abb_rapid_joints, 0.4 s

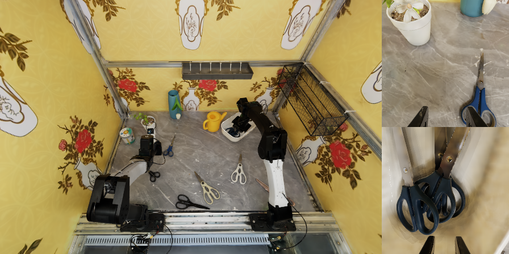R joints 8 142 134 -75 -3 52, 507 -225 73, 12 7 -99, -69 -71 -13, 20. L joints -6 80 35 7 -4 -4, 383 283 109, 79 0 -61, 1 -100 1, 39. Camera -126 69 888, 63 1 -77, 0 -100 -1
T_ROB_R: MoveAbsJ [7.8,142.4,134.5,-74.5,-3.3,52.4], vmax, fine, tool0;
T_ROB_R: g_MoveTo 20.0;
T_ROB_L: MoveAbsJ [-6.1,80.2,35.1,7.3,-3.8,-4.2], vmax, fine, tool0;
T_ROB_L: g_MoveTo 38.8;

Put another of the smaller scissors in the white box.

T_ROB_R: MoveAbsJ [11.1,128.2,120.6,-76.1,-2.8,44.9], vmax, fine, tool0;
T_ROB_R: g_MoveTo 20.5;
T_ROB_L: MoveAbsJ [-8.7,89.3,52.0,-18.3,-3.4,-2.5], vmax, fine, tool0;
T_ROB_L: g_MoveTo 37.5;
